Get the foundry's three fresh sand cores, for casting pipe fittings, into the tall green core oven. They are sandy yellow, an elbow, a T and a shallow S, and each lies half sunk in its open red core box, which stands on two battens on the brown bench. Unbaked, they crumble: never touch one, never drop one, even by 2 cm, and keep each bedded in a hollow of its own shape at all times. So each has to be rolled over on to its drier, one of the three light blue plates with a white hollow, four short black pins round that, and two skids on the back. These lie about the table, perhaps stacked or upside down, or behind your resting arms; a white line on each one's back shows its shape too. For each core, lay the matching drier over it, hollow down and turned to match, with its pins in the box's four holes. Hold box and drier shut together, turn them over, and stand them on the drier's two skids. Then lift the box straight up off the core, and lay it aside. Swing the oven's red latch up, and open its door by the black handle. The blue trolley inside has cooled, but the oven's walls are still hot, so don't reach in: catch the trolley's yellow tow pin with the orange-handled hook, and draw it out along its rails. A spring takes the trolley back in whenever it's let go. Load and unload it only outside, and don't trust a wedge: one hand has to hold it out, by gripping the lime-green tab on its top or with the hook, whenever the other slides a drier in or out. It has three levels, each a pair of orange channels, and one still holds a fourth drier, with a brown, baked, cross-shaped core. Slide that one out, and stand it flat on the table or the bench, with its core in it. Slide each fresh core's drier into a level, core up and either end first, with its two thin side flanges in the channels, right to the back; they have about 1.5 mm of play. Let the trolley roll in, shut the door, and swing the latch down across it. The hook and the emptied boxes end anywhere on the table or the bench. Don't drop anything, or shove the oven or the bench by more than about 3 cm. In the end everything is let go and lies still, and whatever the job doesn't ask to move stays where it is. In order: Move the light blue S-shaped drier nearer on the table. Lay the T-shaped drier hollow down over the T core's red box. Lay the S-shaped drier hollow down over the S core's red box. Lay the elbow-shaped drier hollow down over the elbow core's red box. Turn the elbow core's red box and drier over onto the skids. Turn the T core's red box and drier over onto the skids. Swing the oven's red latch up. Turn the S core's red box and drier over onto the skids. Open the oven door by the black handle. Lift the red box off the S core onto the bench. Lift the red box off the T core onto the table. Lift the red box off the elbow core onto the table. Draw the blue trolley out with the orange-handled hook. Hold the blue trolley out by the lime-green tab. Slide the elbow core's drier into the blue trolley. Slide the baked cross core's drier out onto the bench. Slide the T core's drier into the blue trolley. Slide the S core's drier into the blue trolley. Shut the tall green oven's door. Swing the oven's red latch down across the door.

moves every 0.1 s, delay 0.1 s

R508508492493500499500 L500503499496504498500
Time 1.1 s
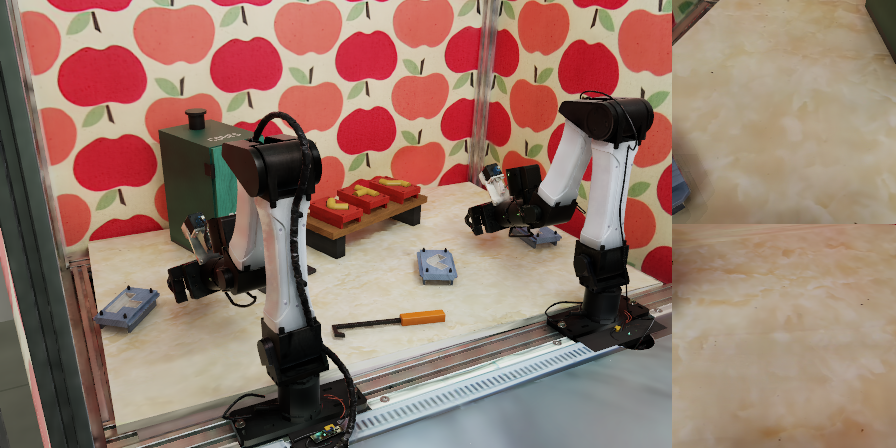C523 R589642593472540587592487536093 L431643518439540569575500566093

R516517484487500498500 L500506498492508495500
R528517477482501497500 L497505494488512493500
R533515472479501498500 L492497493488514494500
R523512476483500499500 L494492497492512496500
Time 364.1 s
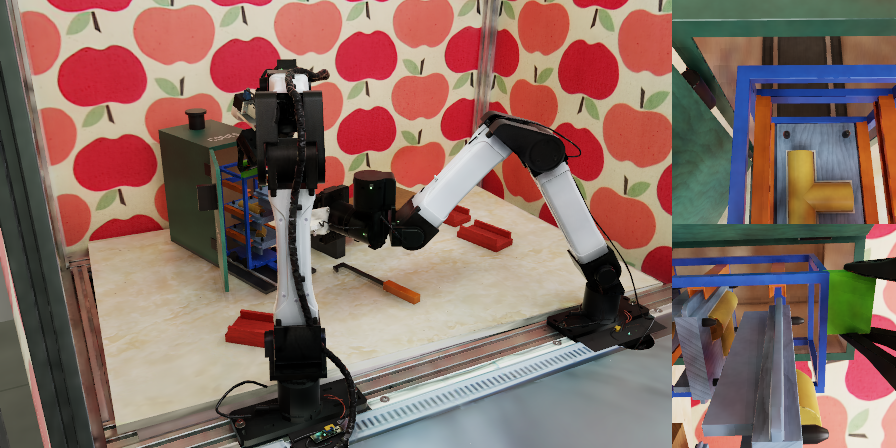C523 R484610532430500572500400500014 L458598549450570550571500571046

R496501503 L503500497
R498498503 L503500497
R499496503 L503499497
R499496503 L503500497
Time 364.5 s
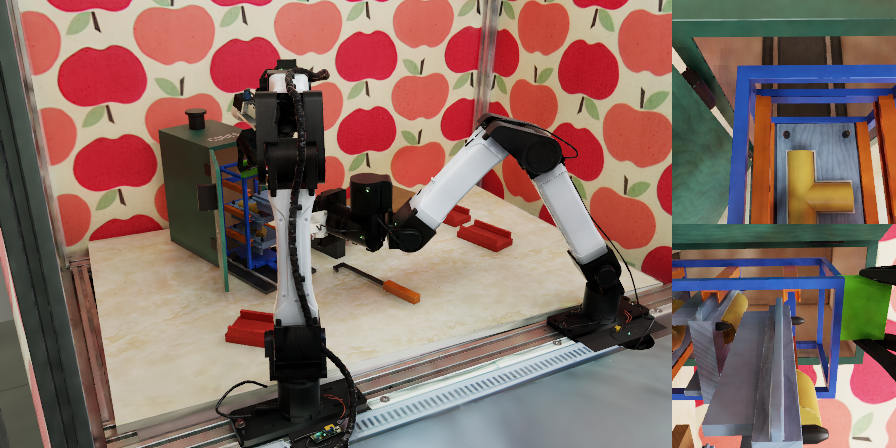C523 R483612532430501572498400500014 L458598549450570550571500571046

R499496502 L503500497
R499496502 L503500497
R500497501 L503500497
R500498501 L503500497
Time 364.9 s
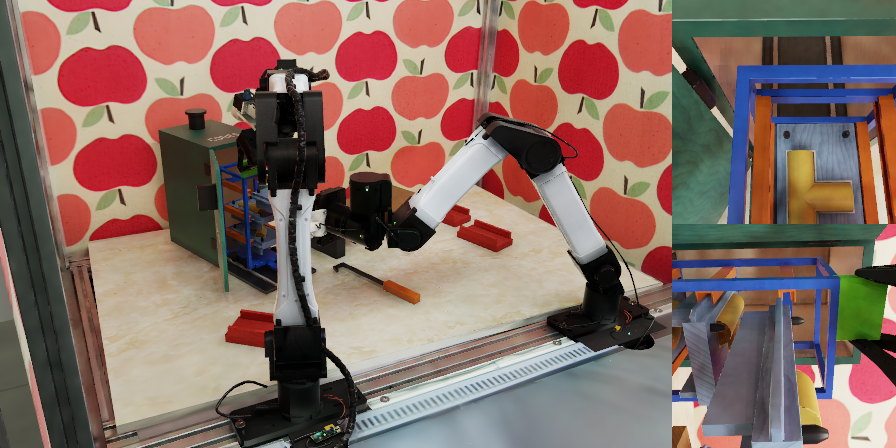C523 R482611533430501572499400500014 L458598549450570550571500571046

L503500497
L503499497
L503500497
L503500497
L503500497
R500500502500500499490 L503500497
R499499503 L503500497
R498499504 L503500497
R497498504 L503500497
R496498503 L503499497
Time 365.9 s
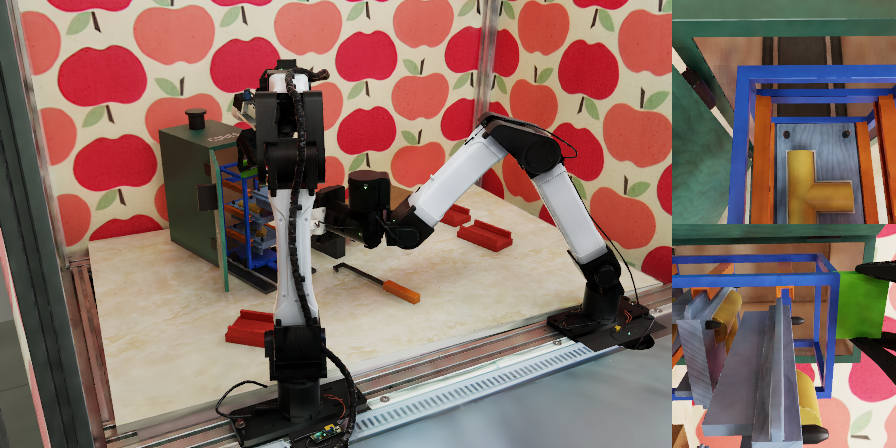C523 R482611534431501572498400500014 L458598549450570550571500571046

R495499504 L503500497
R496501503 L503500497
R497501501 L503500497
R498502500 L503500497
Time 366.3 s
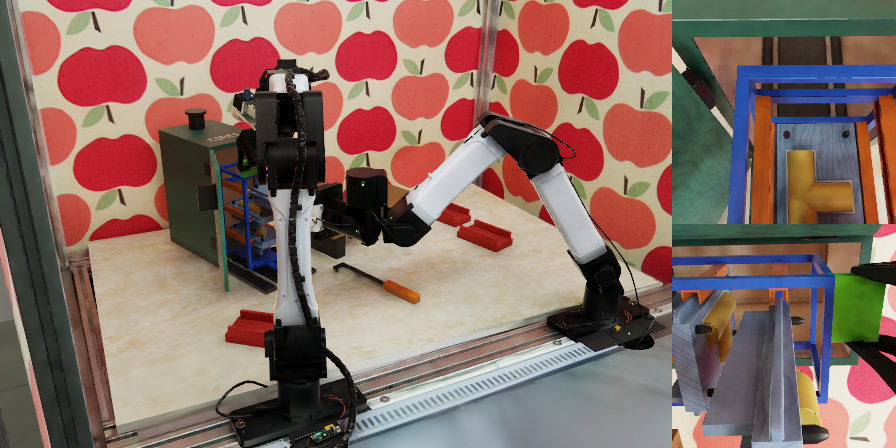C523 R481610535431501572499400500014 L458598549450570550571500571046

L503500497
L503500497
L503500497
L503500497
L503500497
R498501500 L503500497
R496501501501499501490 L503500497
R495502502 L503500497
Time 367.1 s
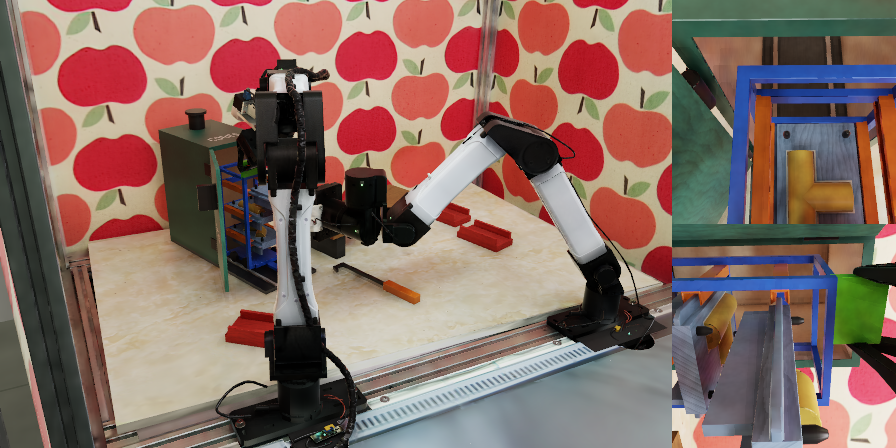C523 R481610535431501572499400500014 L458598549450570550571500571046

R494502502 L503500497
R492502506501499499490 L503500497
R489502509 L503500497
R485502513 L503500497
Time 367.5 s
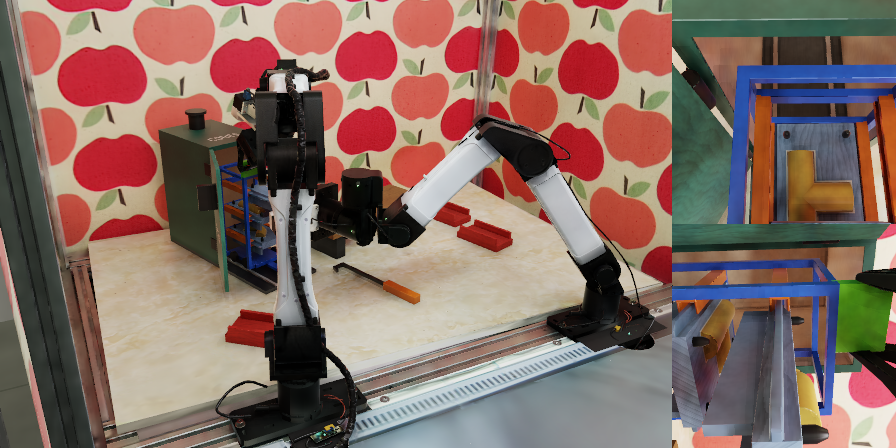C523 R478611537431500572500400500014 L458598549450570550571500571046

R484502514 L503500497
R483502515 L503500497
R483502514 L503500497
R484502513 L503500497
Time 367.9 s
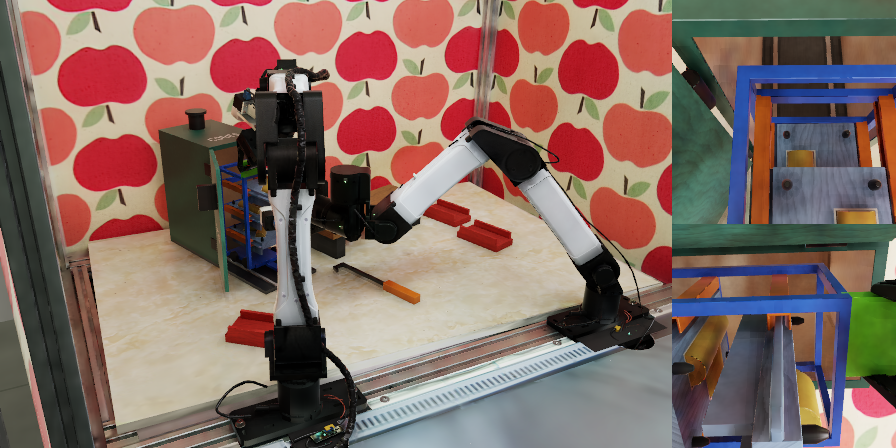C523 R473611543431500572500400500014 L458598549450570550571500571046

R487502511 L503500497
R490502508 L503500497
R491502506 L503500497
R492501505 L503500497
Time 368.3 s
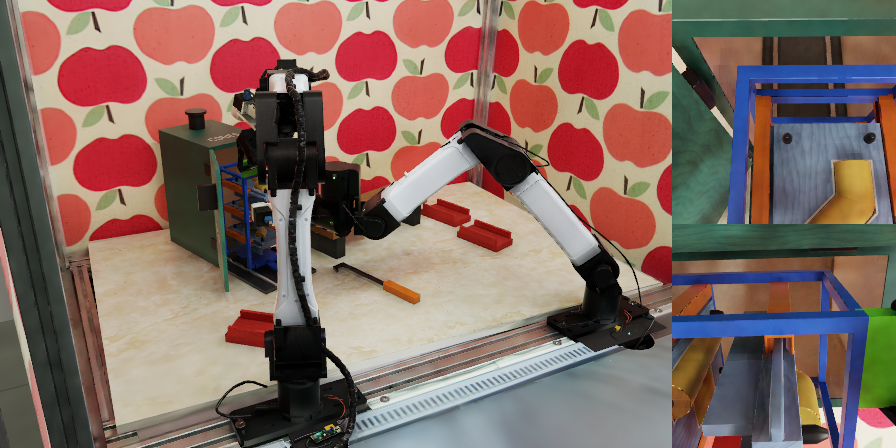C523 R469611547431500572500400500014 L458598549450570550571500571046

R493501504 L503500497
R494501505 L503500497
R494500505 L503500497
R495500505501500500490 L503500497
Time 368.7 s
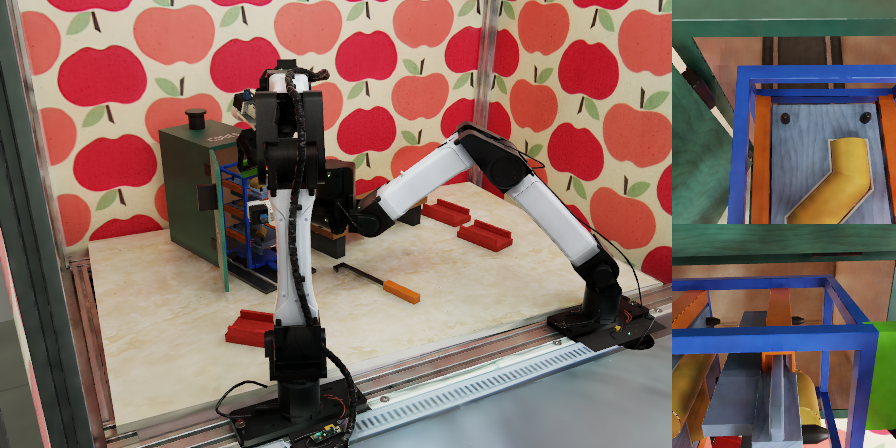C523 R467610549430500572499400500014 L458598549450570550571500571046

R497500502 L503500497
L503500497
L503500497
L503500497
L503500497
L503500497
L503500497
L503500497
R500500499501500500514 L503500497
R501500497501501499500 L503500497
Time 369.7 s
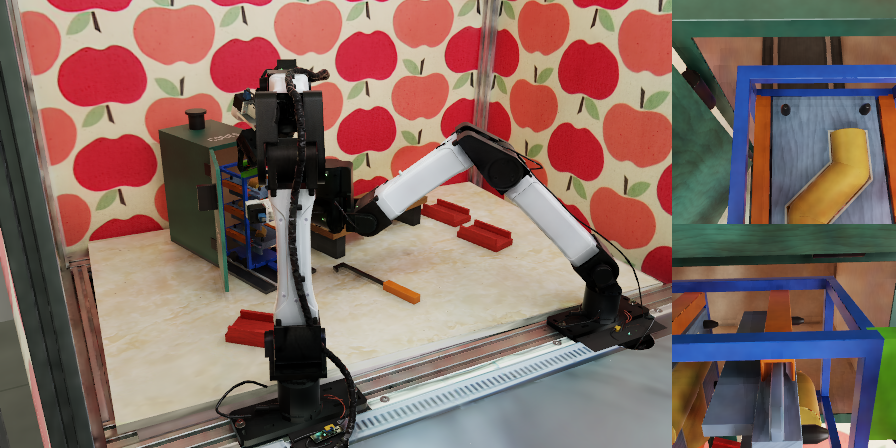C523 R466610550430500572499400500014 L458598549450570550571500571046

R505489496501502502516 L504500497
R509479495502503504505 L503500497
R510479496502503504515 L503500497
R510481496502503503512 L503500497
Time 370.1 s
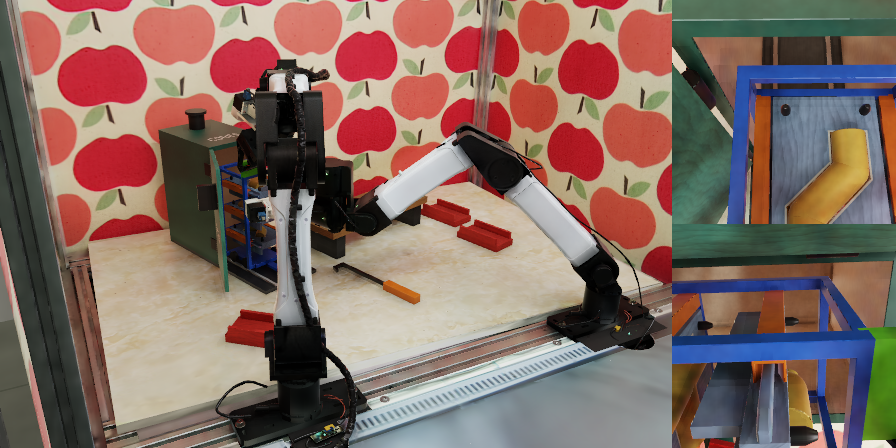C523 R466610550430500572500400500031 L458598549450570550571500571046

R513483492501503503506 L503500497
R516484488501502503500 L503500497
R522485482501502502500 L503500497
R526482479501502503500 L503500497
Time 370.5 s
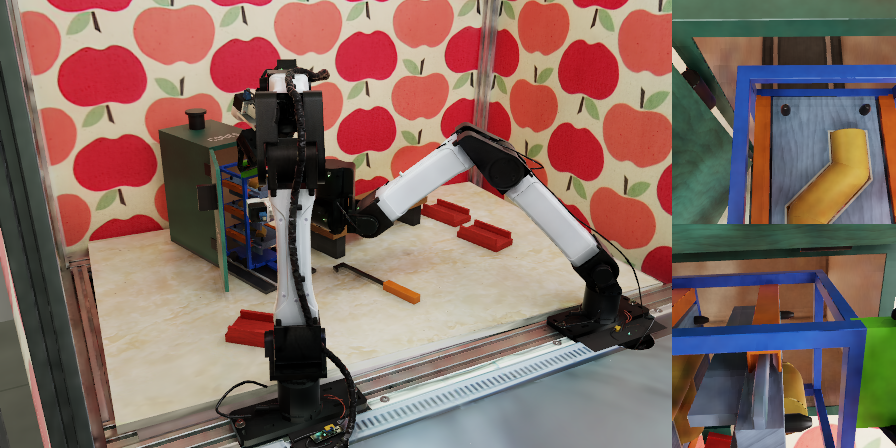C523 R467609549431498573502400499043 L458598549450570550571500571046

R532480475501503504500 L503500497
R536479473500503505500 L503500497
R533489475500502504500 L503500497
R528497479500502503500 L503500497
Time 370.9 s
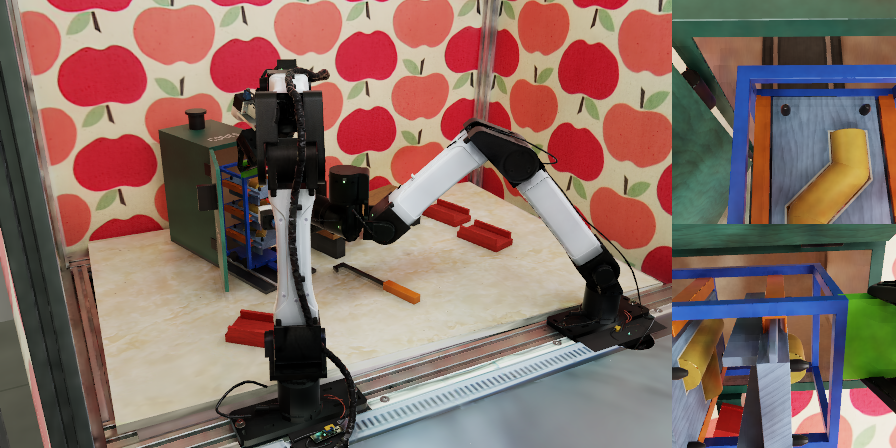C523 R473610542431499573501400500043 L458598549450570550571500571046

R521498487500502503500 L503499497
R517503491 L503500497
R514502493500502501500 L503500497
R512503492 L503500497
